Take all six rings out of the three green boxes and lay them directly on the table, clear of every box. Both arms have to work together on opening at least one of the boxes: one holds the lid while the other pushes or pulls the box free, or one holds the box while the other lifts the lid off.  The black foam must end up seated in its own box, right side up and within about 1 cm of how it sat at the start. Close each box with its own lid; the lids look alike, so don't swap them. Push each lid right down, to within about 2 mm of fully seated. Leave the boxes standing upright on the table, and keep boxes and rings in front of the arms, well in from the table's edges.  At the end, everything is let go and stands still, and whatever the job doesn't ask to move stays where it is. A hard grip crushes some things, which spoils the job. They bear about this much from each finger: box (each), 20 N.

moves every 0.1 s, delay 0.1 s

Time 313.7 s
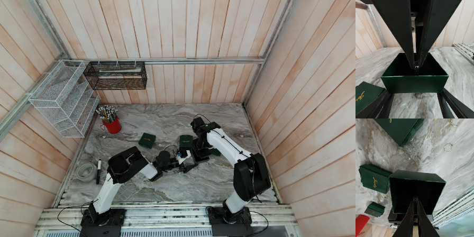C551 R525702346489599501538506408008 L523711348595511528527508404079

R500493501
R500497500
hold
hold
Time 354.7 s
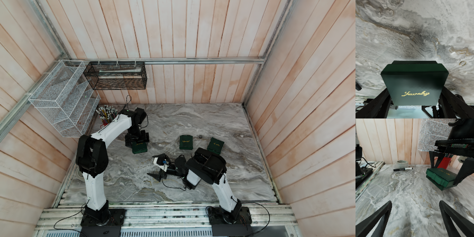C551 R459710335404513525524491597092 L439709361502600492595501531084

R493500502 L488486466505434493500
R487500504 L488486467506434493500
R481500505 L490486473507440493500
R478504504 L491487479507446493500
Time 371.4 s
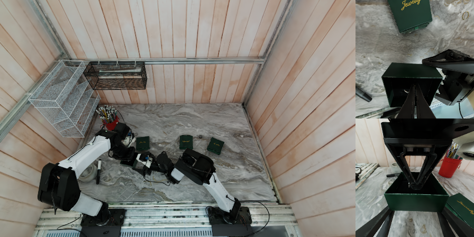C551 R437711341404513525524491597078 L433707342517598505598484485003

L498500500500499502506
L498499500
L497495500
L497491500
L496486500
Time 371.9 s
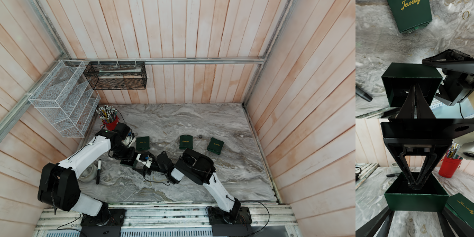C551 R437711341404513525524491597078 L433707342516599505598485484003

L495480500
L495481500
L496483499
R501502500 L498487498
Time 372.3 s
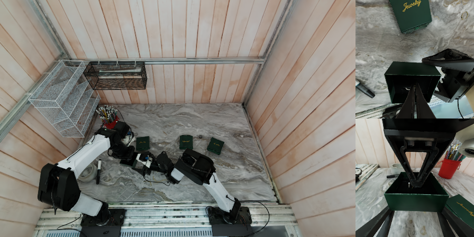C551 R437710340404512525524491597078 L432704342515599504598486485003

R501503500 L498489499
R501503500 L499489499
R501503501 L499489499
R501503501 L499490500
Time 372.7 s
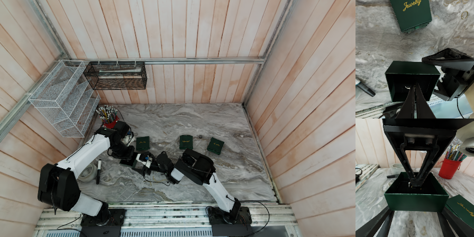C551 R437710340404512525524491597078 L432704342514599504598486485003

R501503500 L500492500
R501503501 L501495501
R501503501 L501498501
R501503500
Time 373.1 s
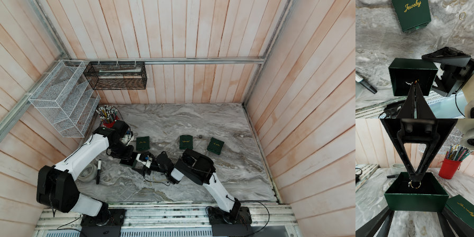C551 R437710340404512525524491597078 L431702342514599505598487485003

R501502500
R501502500
R501502500
hold
hold
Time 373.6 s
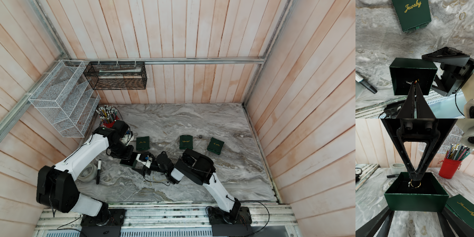C551 R437710340404512525524491597078 L431701342514599505598487485003

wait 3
L501498502
L501496503
L501488502
L501481501
L500479497
L500480494497501500500
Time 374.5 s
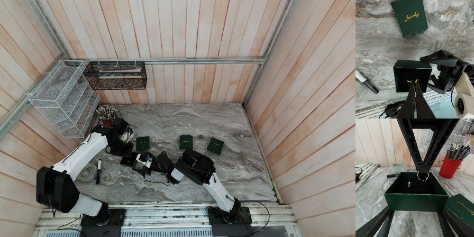C551 R437711340404513525524491597078 L432697344515598509598486485003

L508488497496501501500
L517494502495501501500
L536501514495500500500
L551507523494500501500
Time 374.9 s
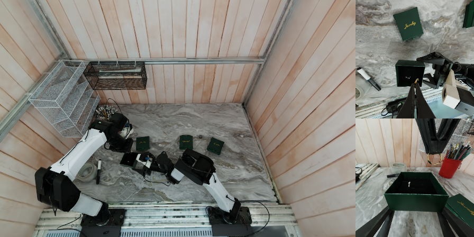C551 R437711340404513525524491597078 L435690347516598510598486484003

L560511531493499497500
L563513535493498494500
L561528533491498489500
L561542529489499485500
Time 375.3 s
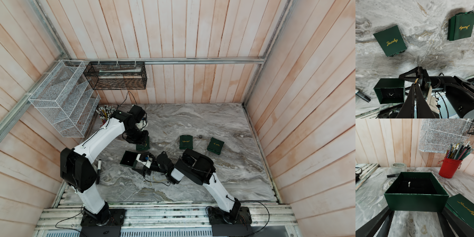C551 R437711340404513525524491597078 L453693359520598507597481483003

L551557519488500482500
L542564514489501480500
L529560507491501480500
L520557502493502481500
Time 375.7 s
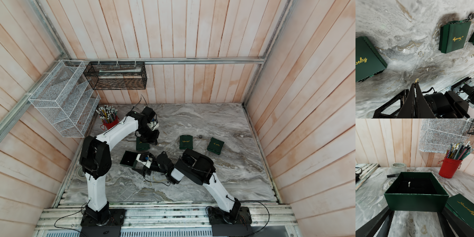C551 R437711340404513525524491597078 L467709366534594497593465485003

L512548501495501486500
L509540501497502490500
L509528499499502493500
L507522496499503495500
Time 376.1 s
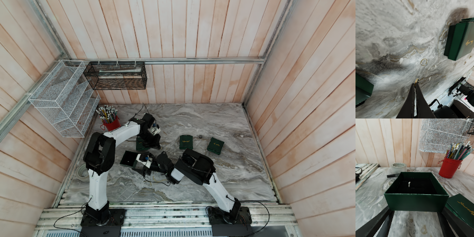C551 R437711340404513525524491597078 L469721367545589493588454488003

L504517494498502497500
L502514494497502498500
L501514493496502499500
L500514492496502500500
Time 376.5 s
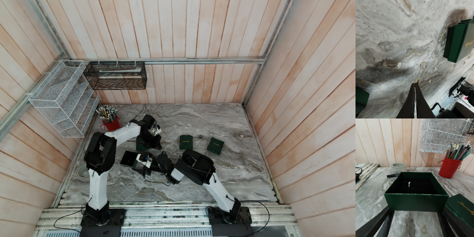C551 R437711340404513525524491597078 L470723368548588495587452487003

L500514491496502500514
L500514492496501500506
L500513492496501500517
L500508494497501500512
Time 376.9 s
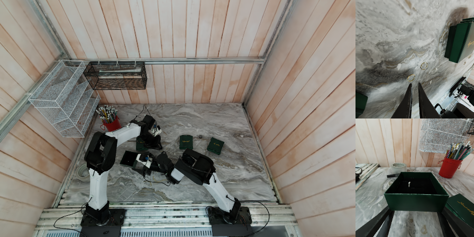C551 R437711340404513525524491597078 L470725367548587493586452487013

L500503496498501500519
L501499498499500500510
L500499499500500500506
hold
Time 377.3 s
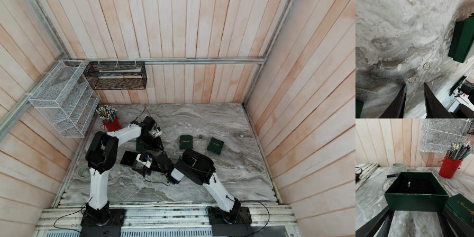C551 R437711340404513525524491597078 L470726366548587491586451487033

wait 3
L500497500
L499496501
L495487502
L492478503
L492460504
L494442506
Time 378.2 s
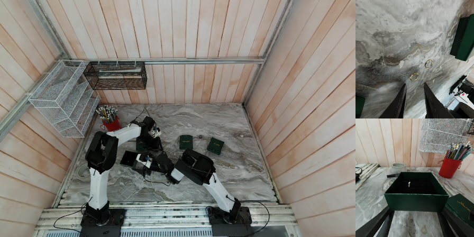C551 R437711340404513525524491597078 L469726365547588489587452488033

L495426504503498499500
L494416499503496500500
L482425488501483504500
L471439478499470508500
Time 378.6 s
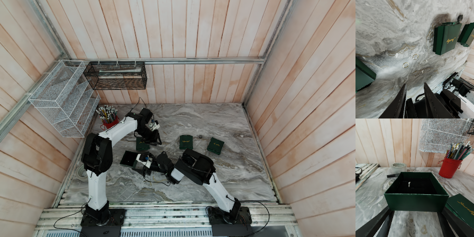C551 R437711340404513525524491597078 L468708367548587492586451488033

L456462467495455513495
L449479465493444516495
L446492468491438518494
L447496474491434517500
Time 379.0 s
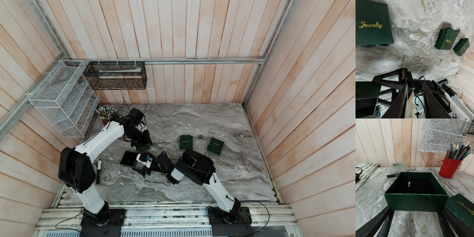C551 R437711340404513525524491597078 L456696354539592504589462525028

L446496475490432516494
L445496473489431515495
L447496472488435512494
L450498472488440510500
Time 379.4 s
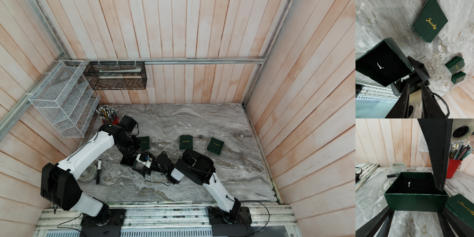C551 R437711340404513525524491597078 L443695344521597510561479576021

L460504479490454508500
L471509484493467506500
L482510490497480505500
L487507494499488504500
